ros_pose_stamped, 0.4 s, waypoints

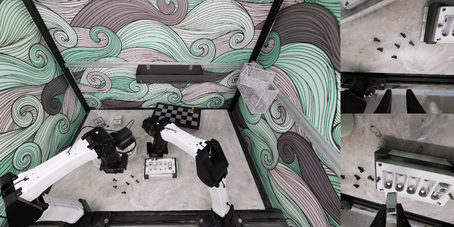R 252 9 131, -11 22 -97, 14 -96 -23, 14. L 156 152 200, 1 0 -100, 4 -100 0, 21. Camera -123 -65 854, 69 -1 -72, 0 -100 1
right_pose: {position: {x: 0.2524, y: 0.0090, z: 0.1314}, orientation: {x: -0.990, y: -0.074, z: 0.045, w: 0.113}}
right_gripper: {position: 0.0143}
left_pose: {position: {x: 0.1560, y: 0.1524, z: 0.2000}, orientation: {x: -1.000, y: -0.021, z: -0.005, w: 0.001}}
left_gripper: {position: 0.0207}

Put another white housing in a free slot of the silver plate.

right_pose: {position: {x: 0.2518, y: 0.0233, z: 0.1149}, orientation: {x: -0.992, y: -0.010, z: 0.039, w: 0.123}}
right_gripper: {position: 0.0000}
left_pose: {position: {x: 0.1560, y: 0.1524, z: 0.2000}, orientation: {x: -1.000, y: -0.021, z: -0.006, w: 0.000}}
left_gripper: {position: 0.0200}
